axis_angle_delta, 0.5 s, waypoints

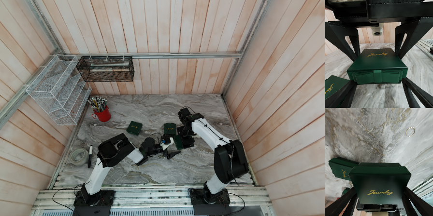R 278 -181 102, 4 15 -99, -97 -24 -8, 84. L 270 -144 69, 24 -96 -11, -97 -23 -10, 93. Camera -116 -65 913, 63 0 -78, -1 -100 -1

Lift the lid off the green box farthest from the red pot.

right position: 0.0 0.0 0.0; rotation: 0.00 -0.96 -0.28 0.4; gripper: 8.1
left position: 0.3 -0.3 -0.1; rotation: -0.07 0.78 0.63 1.2; gripper: 9.3
